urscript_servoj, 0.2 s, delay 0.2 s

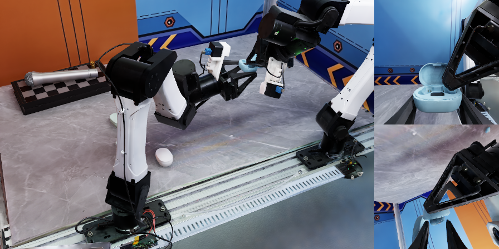R joints 80 64 73 -75 43 -93, 149 -111 272, 73 18 -66, 13 92 38, 24. L joints -53 101 36 81 38 -11, 169 -100 236, -5 -97 22, -100 6 0, 58. Camera -623 446 790, 71 -34 -61, -42 -91 0
servoj([1.3917, 1.1150, 1.2724, -1.3123, 0.7586, -1.6161]) # right
rq_move(188) # right
servoj([-0.9328, 1.7635, 0.6338, 1.4152, 0.6711, -0.1889]) # left
rq_move(96) # left

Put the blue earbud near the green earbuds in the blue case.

servoj([1.4241, 1.1633, 1.4065, -1.4403, 0.7511, -1.5311]) # right
rq_move(189) # right
servoj([-0.9301, 1.7646, 0.6208, 1.4186, 0.6834, -0.1753]) # left
rq_move(126) # left
